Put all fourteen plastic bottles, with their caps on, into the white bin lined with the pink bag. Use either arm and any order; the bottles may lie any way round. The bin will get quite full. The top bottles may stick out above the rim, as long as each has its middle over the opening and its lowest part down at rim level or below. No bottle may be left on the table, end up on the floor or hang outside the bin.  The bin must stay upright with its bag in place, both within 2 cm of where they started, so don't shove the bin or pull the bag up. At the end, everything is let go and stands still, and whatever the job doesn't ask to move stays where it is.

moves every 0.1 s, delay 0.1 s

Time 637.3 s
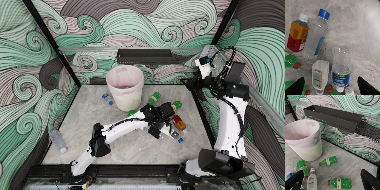C550 R557598366446536576581501558095 L527668321533593513441531425093

L490508495499501506500
L490508496499500506500
L490508496499500506500
L490508496499500506500
L491508496499500506500
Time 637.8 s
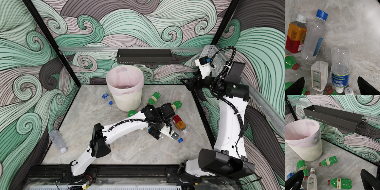C550 R557598366446536576581501558095 L527668321532594512440530426093

L493507497500500505500
L496505497500500503500
L498503499
hold
hold
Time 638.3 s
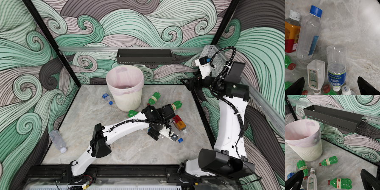C550 R557598366446536576581501558095 L525670320528595512439527426093

hold
L501498501
L501498501
L501497501
L501506503502498502500
L501515505504497505500
L501527508508495509500
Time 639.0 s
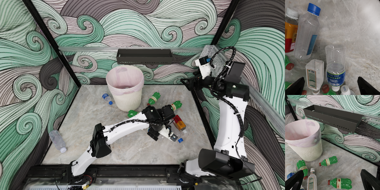C550 R557598366446536576581501558095 L525671320526596514439527426093

L501537509510494512500
L503540509511493512500
L504536509512493511500
L505529511512493508500
L504524511511494506500
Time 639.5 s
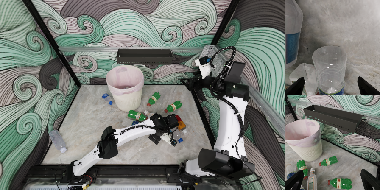C550 R557598366446536576581501558095 L525689321508597524438524426093

L503518510507495503500
L503514510505496500500
L504507508504497499500
L503504506503498499500
L500503504
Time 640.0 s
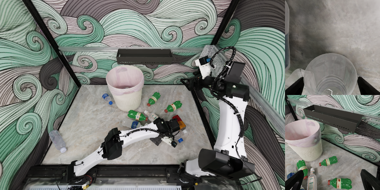C550 R557598366446536576581501558095 L526694323506595530439527426093

L499503503
L498503502
L498502502
L498503501500498501460
L499503501500499501460
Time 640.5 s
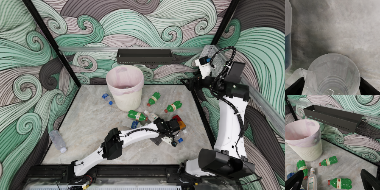C550 R557598366446536576581501558095 L526694324506595531439528425074

L499503501500499501475
L499502500500500501490
L499502500499500500491
L500502499499500500491
L500502499
L500494498
L500487498
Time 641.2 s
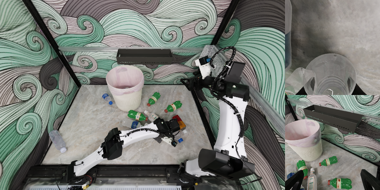C550 R557598366446536576581501558095 L526694324505595531440528425058

L499472496
L499458495
L498462496
L495475495
L490493493498500504490
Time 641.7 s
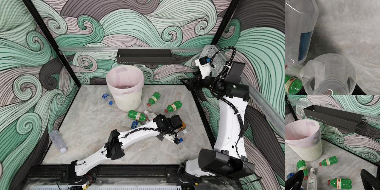C550 R557598366446536576581501558095 L528684325508594532441530425058

L492498494498501504490
L498496496
L500492496
L501491497
L501494498
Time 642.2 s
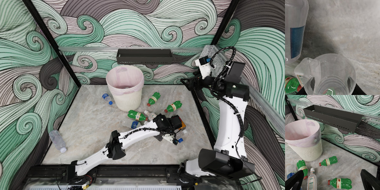C550 R557598366446536576581501558095 L526684324504595531440527425058

L501498498
L501498499
L502498500
L502499500
hold
